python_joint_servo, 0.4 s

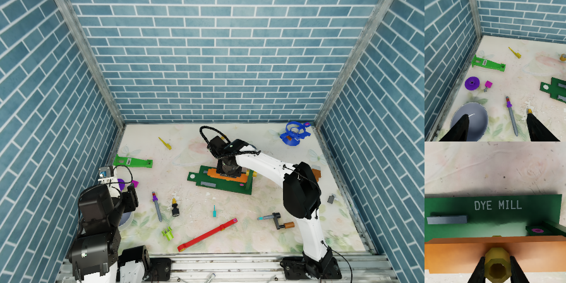R joints 43 123 104 -62 13 54, 356 -21 97, 26 -5 -96, -20 -98 0, 26. L joints 12 28 54 -57 0 0, 186 343 292, 84 17 -51, 20 -98 1, 66. Camera -126 62 903, 64 -1 -77, -1 -100 1
right.servo_j([0.752, 2.148, 1.820, -1.082, 0.224, 0.937])
right.gripper.move(0.026)
left.servo_j([0.209, 0.489, 0.937, -0.987, 0.009, -0.002])
left.gripper.move(0.066)

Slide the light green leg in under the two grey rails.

right.servo_j([0.753, 2.146, 1.830, -1.097, 0.224, 0.938])
right.gripper.move(0.012)
